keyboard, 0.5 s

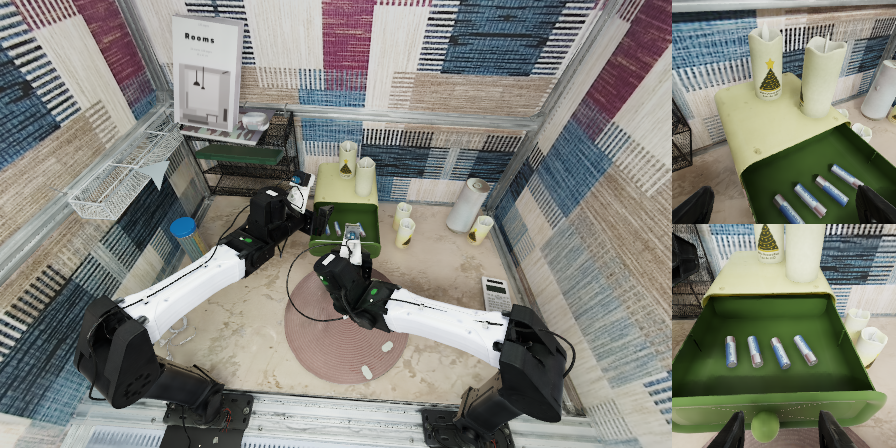R 44 583 432, 8 30 95, 100 1 -8, 47. L -47 513 527, 50 26 83, 86 -1 -52, 86. Camera 817, 1 75 66, 100 -1 0

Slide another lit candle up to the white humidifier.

R> d93 r26 w80 i4 e7 j5 x1 L> d60 f5 w47 e2
